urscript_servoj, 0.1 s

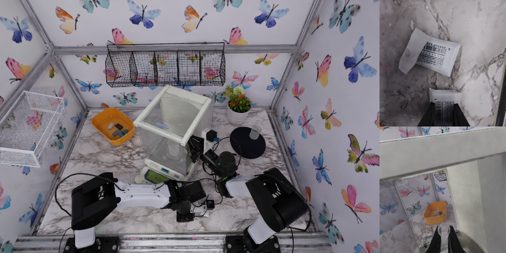R joints 28 91 27 76 -17 16, 341 -67 249, 70 69 20, 72 -66 -23, 11. L joints -71 112 68 -32 5 17, 122 -71 14, 1 -26 -97, -100 -3 0, 23. Camera -122 -69 885, 63 0 -77, -1 -100 0
servoj([0.4879, 1.5876, 0.4719, 1.3232, -0.2891, 0.2845]) # right
rq_move(226) # right
servoj([-1.2330, 1.9496, 1.1854, -0.5499, 0.0803, 0.2979]) # left
rq_move(194) # left

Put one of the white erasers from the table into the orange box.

servoj([0.4851, 1.5910, 0.4717, 1.3291, -0.2953, 0.2887]) # right
rq_move(255) # right
servoj([-1.2286, 1.9110, 1.2199, -0.6404, 0.0850, 0.2988]) # left
rq_move(223) # left
